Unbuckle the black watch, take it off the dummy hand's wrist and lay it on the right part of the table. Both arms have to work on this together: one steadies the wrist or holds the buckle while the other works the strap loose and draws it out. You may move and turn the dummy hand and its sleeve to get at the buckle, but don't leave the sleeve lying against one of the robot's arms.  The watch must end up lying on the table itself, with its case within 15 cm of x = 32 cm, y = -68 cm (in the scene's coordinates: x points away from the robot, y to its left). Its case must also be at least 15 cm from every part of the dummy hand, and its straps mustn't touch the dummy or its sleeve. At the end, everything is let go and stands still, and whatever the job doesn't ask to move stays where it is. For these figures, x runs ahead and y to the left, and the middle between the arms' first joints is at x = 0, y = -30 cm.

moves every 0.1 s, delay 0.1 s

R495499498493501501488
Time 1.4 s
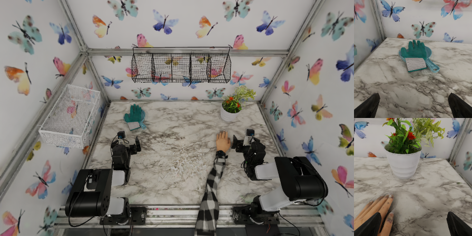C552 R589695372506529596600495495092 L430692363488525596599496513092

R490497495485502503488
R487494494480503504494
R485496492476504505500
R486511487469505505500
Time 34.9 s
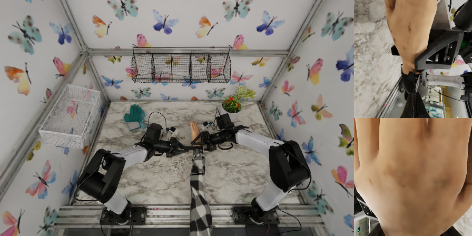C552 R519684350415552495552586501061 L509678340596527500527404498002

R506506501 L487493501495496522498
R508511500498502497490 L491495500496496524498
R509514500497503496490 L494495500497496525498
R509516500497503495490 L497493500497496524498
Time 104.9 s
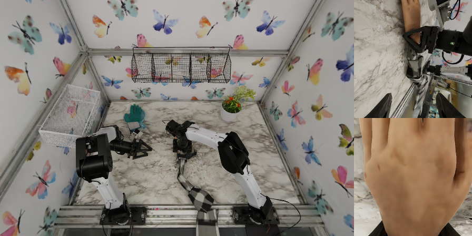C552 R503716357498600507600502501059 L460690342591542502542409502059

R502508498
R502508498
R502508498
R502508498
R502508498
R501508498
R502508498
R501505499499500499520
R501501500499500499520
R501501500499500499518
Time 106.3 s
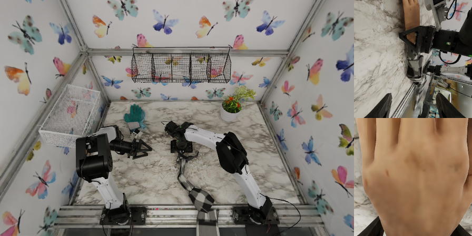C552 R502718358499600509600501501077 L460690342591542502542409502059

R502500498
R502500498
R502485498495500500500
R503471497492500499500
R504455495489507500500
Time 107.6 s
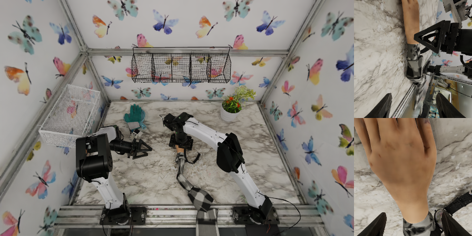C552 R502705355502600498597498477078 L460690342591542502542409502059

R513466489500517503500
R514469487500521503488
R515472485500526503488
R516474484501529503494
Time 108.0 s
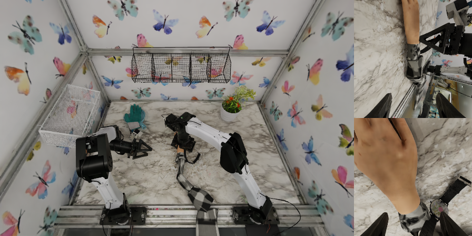C552 R505703353502600497592497461070 L460690342591542502542409502059

R514474485502531504500
R513474486503532505500
R511475486503532505500
R510476486503530505500
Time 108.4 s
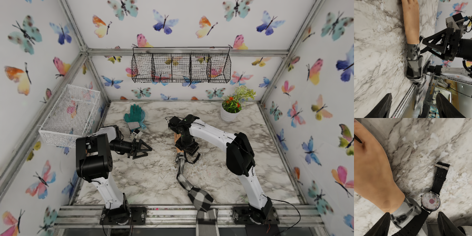C552 R510702349503600496578495437066 L460690342591542502542409502059

R508477488502527505500
R507478488502523504500
R505478491502516504500
R505478490501515504500
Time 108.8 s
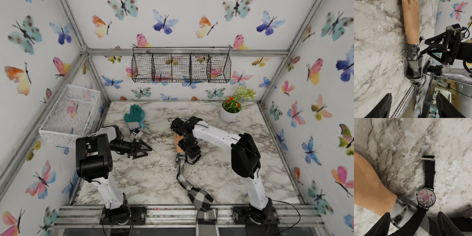C552 R512702347502600498560497420066 L460690342591542502542409502059

R506478489501515504500
R508478487501516504500
R508478487501515504500
R506478490501511504500
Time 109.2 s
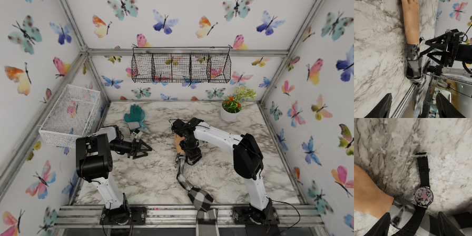C552 R513702345502600498548497412066 L460690342591542502542409502059

R504478493501507504500
R504480494501504503500
R504480494501502503500
R504480493500501503500
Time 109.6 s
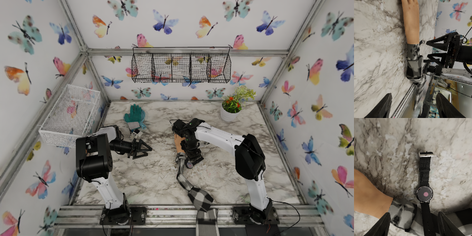C552 R514701345501600499542499409066 L460690342591542502542409502059

R505480493
R504482494
R505487494
R504495496
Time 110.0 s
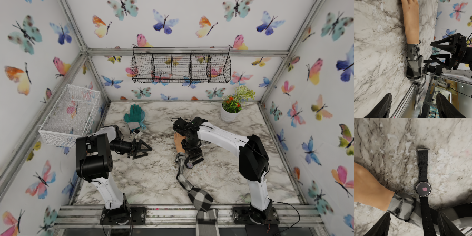C552 R514696344497600500542501409066 L460690342591542502542409502059

R503501497
R502503499
R501502500
R501502501
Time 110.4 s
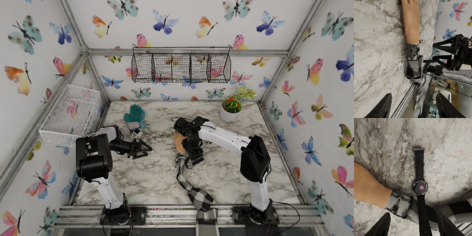C552 R514695343498600499542500409066 L460690342591542502542409502059

R500502501
R500502501
R500502501
R500502501
R500502501
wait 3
R507514499498502504486
R514527498497504509486
R513525498497504510492
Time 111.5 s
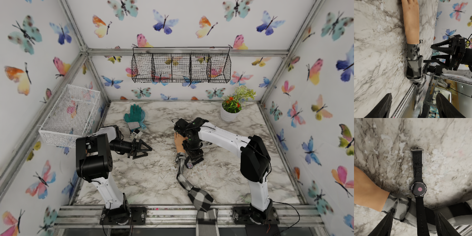C552 R516699341499600496541497409057 L460690342591542502542409502059

R500519503501504515500
R486515506504503518500
R485512504504502516500
R480510504504501513500
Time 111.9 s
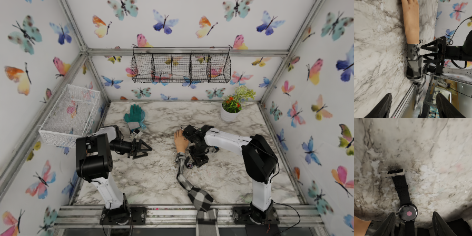C552 R522711338492599491536494407052 L460690342591542502542409502059

R477506506505501510500
R478505505505501508500
R483504503503501505500
R484506499502500504500
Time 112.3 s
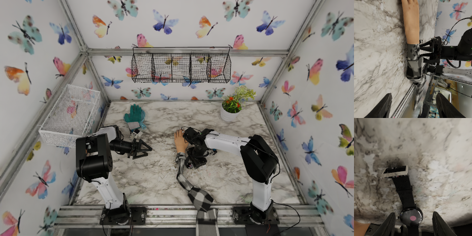C552 R519714339485599493535499406052 L460690342591542502542409502059

R486507498
R488510498
R489511497
R490511498
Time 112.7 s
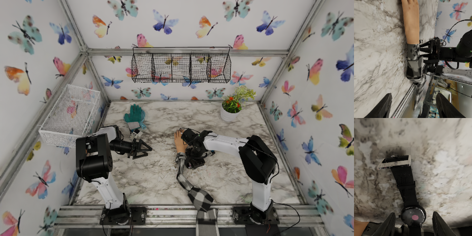C552 R516715339483598495535501406052 L460690342591542502542409502059

R491511498
R492509499
R493506499
R493504499
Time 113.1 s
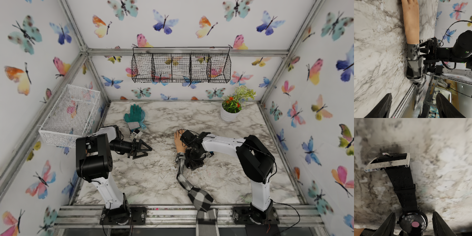C552 R515717339483598495535501406052 L460690342591542502542409502059

R494503499
R494503498
R495503498
R496503499
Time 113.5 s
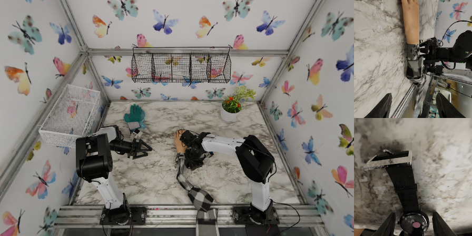C552 R515718339483598495535501406052 L460690342591542502542409502059

R497502499
R497502499
R498501499
R498501499
